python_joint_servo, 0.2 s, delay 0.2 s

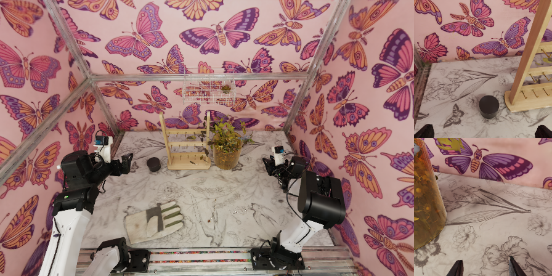R joints -20 99 35 40 -37 -15, 420 -353 111, 89 30 -33, 32 -95 -2, 41. L joints 11 47 50 -26 18 8, 302 312 310, 92 -13 -36, -14 -99 0, 91. Camera -129 -28 851, 69 -1 -72, -1 -100 0
right.servo_j([-0.346, 1.727, 0.611, 0.691, -0.638, -0.258])
right.gripper.move(0.041)
left.servo_j([0.184, 0.820, 0.878, -0.449, 0.316, 0.131])
left.gripper.move(0.091)

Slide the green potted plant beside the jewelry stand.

right.servo_j([-0.354, 1.631, 0.555, 0.650, -0.555, -0.233])
right.gripper.move(0.040)
